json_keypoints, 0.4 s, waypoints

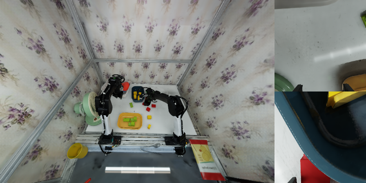R 393 -43 27, 16 33 -93, 92 -40 1, 47. L 374 256 155, 0 -1 -100, -28 -96 1, 43. Camera -148 66 854, 66 -1 -75, 1 -100 2
{"right": {"points": [374.2, -82.9, 138.6, 362.4, -29.4, 26.8, 423.5, -56.4, 27.4]}, "left": {"points": [374.6, 257.0, 274.8, 365.2, 225.8, 155.1, 382.7, 286.2, 154.5]}}

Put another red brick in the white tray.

{"right": {"points": [374.0, -77.3, 128.8, 361.2, -24.8, 16.6, 422.2, -51.6, 16.9]}, "left": {"points": [374.5, 256.8, 275.0, 365.3, 225.7, 155.3, 382.8, 285.8, 154.7]}}
